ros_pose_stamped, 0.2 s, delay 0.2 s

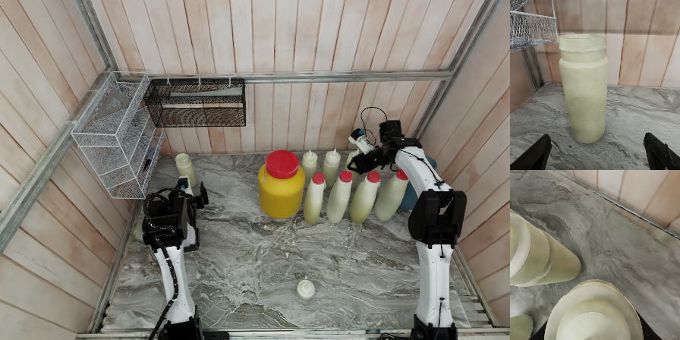R 584 -228 122, 46 39 -80, 59 -80 -5, 57. L 511 397 69, 99 15 -6, 15 -99 0, 89. Camera -139 101 911, 66 4 -75, 3 -100 -3
right_pose: {position: {x: 0.5836, y: -0.2285, z: 0.1217}, orientation: {x: -0.903, y: -0.289, z: -0.292, w: 0.123}}
right_gripper: {position: 0.0570}
left_pose: {position: {x: 0.5110, y: 0.3967, z: 0.0690}, orientation: {x: -0.727, y: -0.055, z: -0.683, w: 0.053}}
left_gripper: {position: 0.0894}

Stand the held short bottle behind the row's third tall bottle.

right_pose: {position: {x: 0.5918, y: -0.2298, z: 0.1172}, orientation: {x: -0.898, y: -0.293, z: -0.308, w: 0.112}}
right_gripper: {position: 0.0164}
left_pose: {position: {x: 0.5155, y: 0.4079, z: 0.0521}, orientation: {x: -0.741, y: -0.070, z: -0.666, w: 0.060}}
left_gripper: {position: 0.0896}
